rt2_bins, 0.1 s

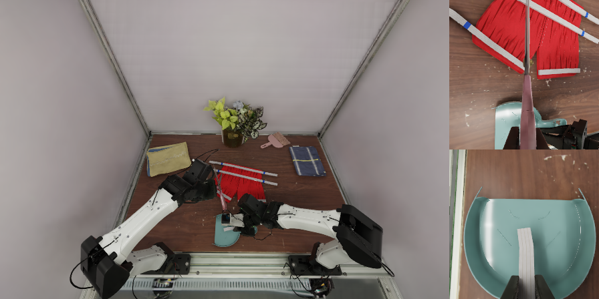R 135 16 57, -3 53 -85, 100 0 -3, 12. L 236 115 198, 35 -37 -86, 2 -92 40, 9. Camera -98 64 895, 63 0 -78, 0 -100 0

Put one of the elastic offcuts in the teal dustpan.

0 128 127 125 128 129 128 236 128 128 128 128 128 128 255
